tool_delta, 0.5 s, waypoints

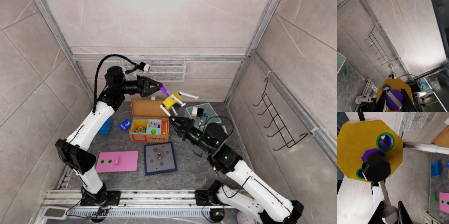R 20 469 353, -77 -4 63, 8 98 17, 19. L -37 398 485, 100 -4 2, -3 -88 -47, 18. Camera 905, 1 76 65, 100 -1 0

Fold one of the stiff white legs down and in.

R511495499502507500496 L498504500499498502482
